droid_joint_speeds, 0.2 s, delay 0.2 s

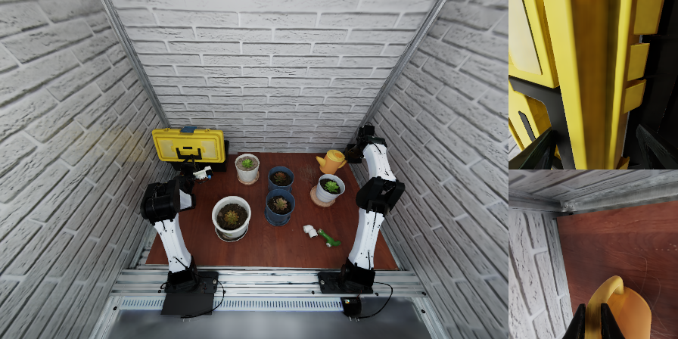R joints -16 142 144 -62 2 80, 571 -471 149, 47 -17 -87, -87 7 -48, 17. L joints 14 126 51 84 15 88, 527 389 160, 99 -2 15, 15 0 -99, 71. Camera -52 65 802, 63 -1 -78, 0 -100 1

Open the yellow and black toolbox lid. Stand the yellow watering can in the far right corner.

[0.00, -0.01, -0.18, 0.20, -0.01, 0.00, 1.00, 0.00, 0.00, 0.00, 0.00, 0.00, 0.00, 0.26]
